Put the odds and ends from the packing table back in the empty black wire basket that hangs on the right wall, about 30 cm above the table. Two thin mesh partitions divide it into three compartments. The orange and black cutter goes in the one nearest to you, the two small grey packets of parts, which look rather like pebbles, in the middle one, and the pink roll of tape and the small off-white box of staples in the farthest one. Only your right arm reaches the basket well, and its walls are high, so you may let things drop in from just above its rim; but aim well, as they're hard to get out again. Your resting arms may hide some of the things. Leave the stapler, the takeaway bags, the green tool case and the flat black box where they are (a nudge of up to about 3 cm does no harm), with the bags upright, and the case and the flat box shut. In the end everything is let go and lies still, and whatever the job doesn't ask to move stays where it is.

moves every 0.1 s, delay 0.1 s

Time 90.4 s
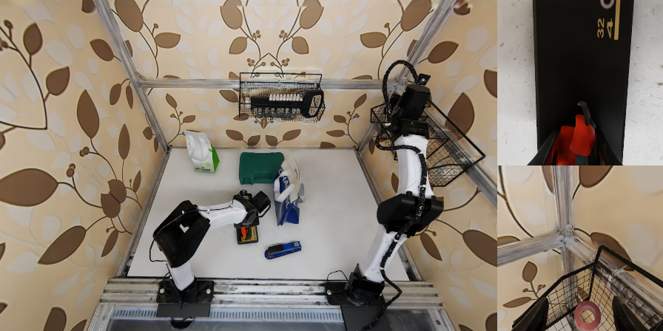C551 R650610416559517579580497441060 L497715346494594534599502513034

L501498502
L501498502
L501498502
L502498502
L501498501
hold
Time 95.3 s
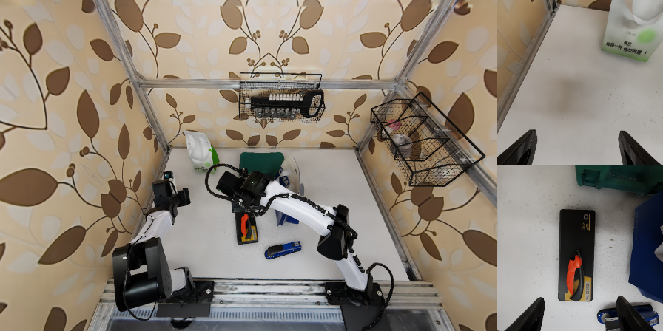C551 R500681347497593536599497515068 L423695369486566574598499519080

R493569498488501498500
R495563500491501498500
R498558501493501498500
R499552501495500498500
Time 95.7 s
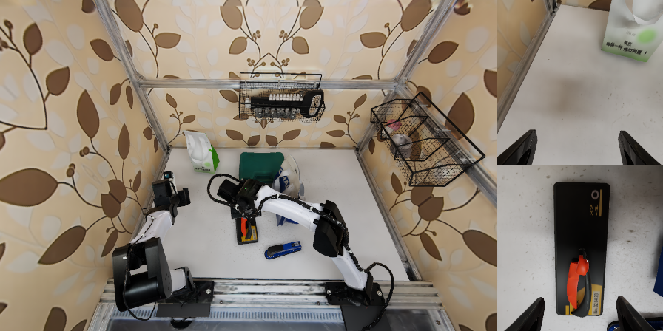C551 R498699347498596527599498514068 L423695369486566574598499519080

R500550501497500497500
R501543501498500497500
R503538501498500497500
R504527499498500496500
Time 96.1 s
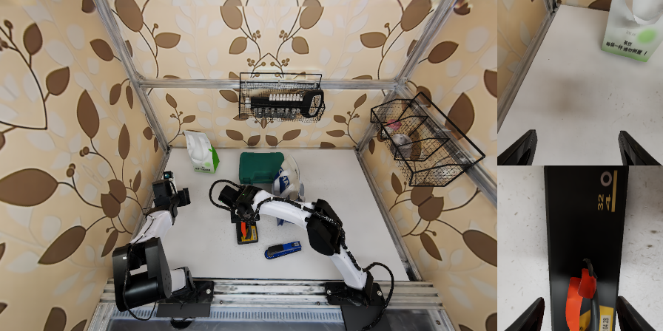C551 R497709348496597526599500514068 L423695369486566574598499519080

R506519499498500496500
R507515497498499495500
R508514496498499495500
R509515495497499494500
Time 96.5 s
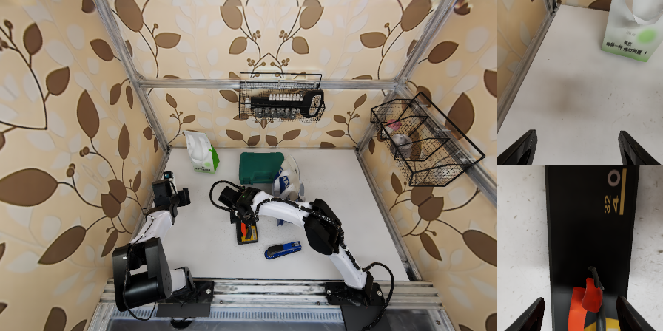C551 R495711349495596527599502513068 L423695369486566574598499519080

R510515495497499494500
R510514495497499494500
R508510496498499495500
R506505497499500497500
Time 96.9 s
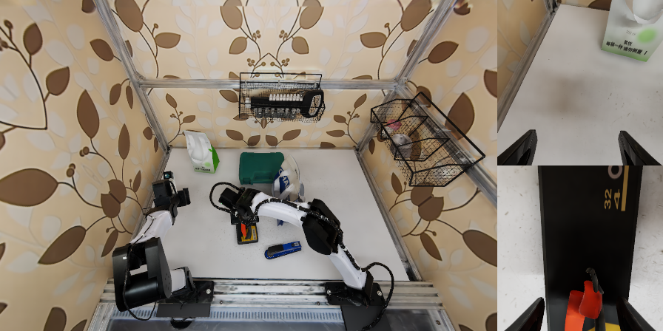C551 R497714348497597525599499514068 L423695369486566574598499519080

R504501498
R503500499
R501498500
R500498501
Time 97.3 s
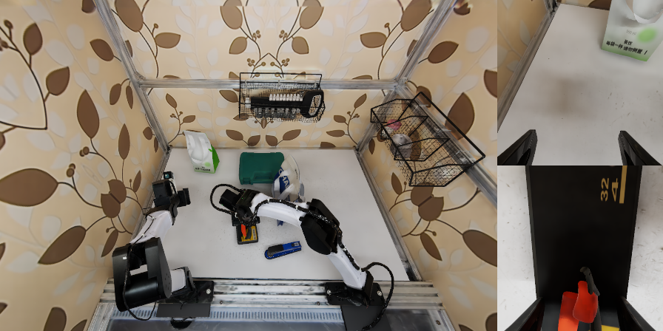C551 R498715347499597524599498514068 L423695369486566574598499519080

R500497501
R500497501
R499497501
R499498501
R499497501
R499498501
R499498501
R499498501501500500492
R498499501500499500492
R498499501500499500460
R498499501500499500460
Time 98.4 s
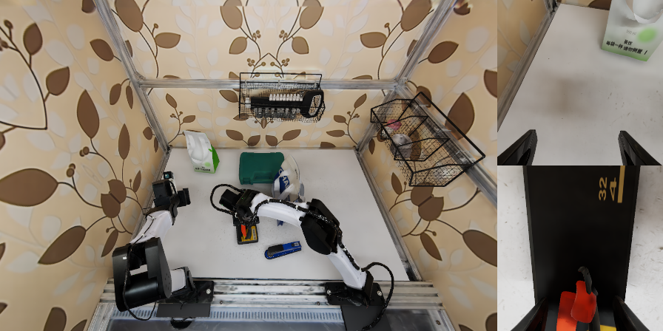C551 R498715347500597524599497514043 L423695369486566574598499519080

R497499501500499501460
R497500501500499501466
R497500501500499501467
R497500501500499501467
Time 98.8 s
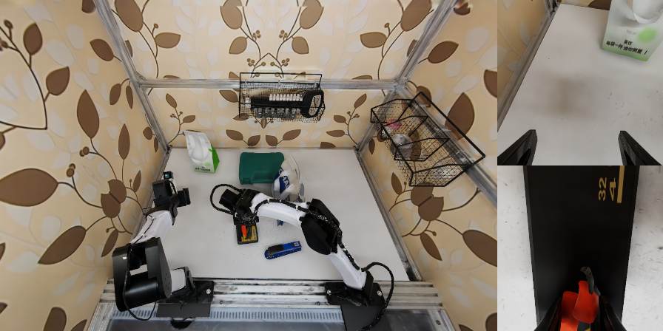C551 R498715347500597524599497514034 L423695369486566574598499519080

R498489500
R499479500
R500455499501500500490
R503437497503500500490
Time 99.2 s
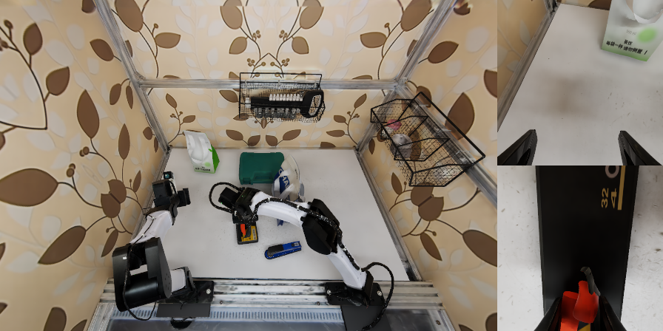C551 R496709348498597525599498515034 L423695369486566574598499519080

R507422495507500500490
R514414494510500499490
R517406491515500499490
R517398490520499501490
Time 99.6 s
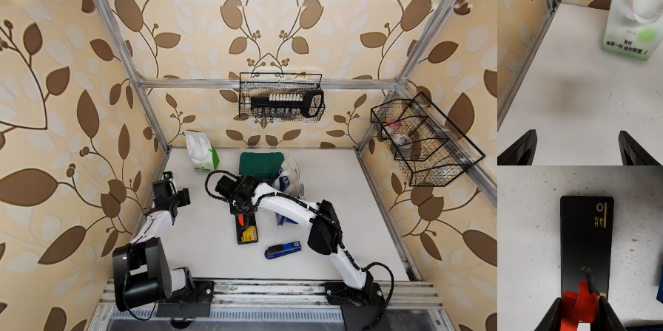C551 R495688350496594533599499515034 L423695369486566574598499519080

R520396490523499502490
R522398492525500502490
R531403496528502502490
R539408499529503501490
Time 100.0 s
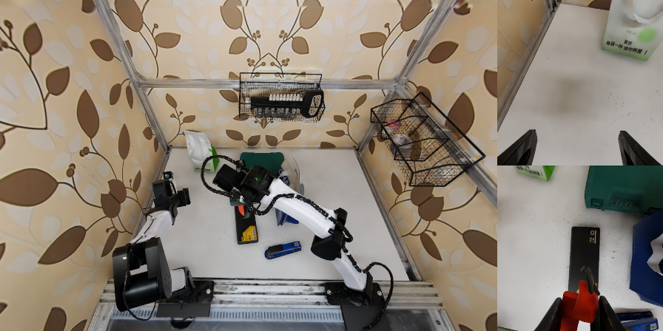C551 R497656348489583555599502517034 L423695369486566574598499519080

R552420502528507497490
R560420505528509498490
R570424507526512498490
R577429507525515498490
